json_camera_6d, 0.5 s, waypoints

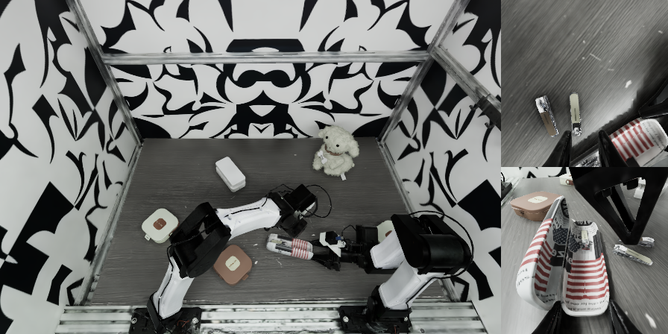R 213 286 886, -91 3 42, 25 -75 61, 43. L 151 204 901, 31 38 87, 66 57 -49, 23. Camera 885, 1 -63 -78
{"right": {"position": [0.213, 0.286, 0.886], "rotation": [-0.333, -0.664, -0.670, 0.255, -0.747, 0.614], "gripper": 0.043}, "left": {"position": [0.151, 0.204, 0.901], "rotation": [0.681, -0.728, 0.079, 0.664, 0.569, -0.485], "gripper": 0.023}}

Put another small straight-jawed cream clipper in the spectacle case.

{"right": {"position": [0.213, 0.286, 0.886], "rotation": [-0.333, -0.664, -0.670, 0.255, -0.747, 0.614], "gripper": 0.000}, "left": {"position": [0.148, 0.199, 0.918], "rotation": [0.626, -0.773, 0.100, 0.728, 0.534, -0.431], "gripper": 0.024}}
